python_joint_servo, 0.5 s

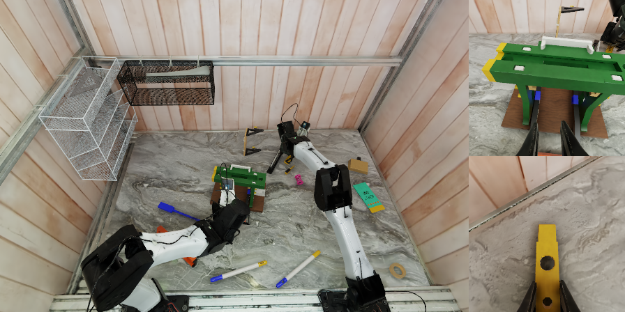R joints 15 156 137 -35 37 40, 637 -247 16, 58 -47 -66, -62 -78 0, 22. L joints -53 85 39 11 -41 -28, 314 70 121, 89 -11 -44, -9 -99 6, 23. Camera -123 71 887, 63 -2 -78, -2 -100 0
right.servo_j([0.258, 2.731, 2.386, -0.611, 0.646, 0.706])
right.gripper.move(0.022)
left.servo_j([-0.928, 1.489, 0.673, 0.197, -0.708, -0.497])
left.gripper.move(0.023)

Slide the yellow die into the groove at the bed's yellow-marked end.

right.servo_j([0.258, 2.705, 2.486, -0.735, 0.646, 0.706])
right.gripper.move(0.000)
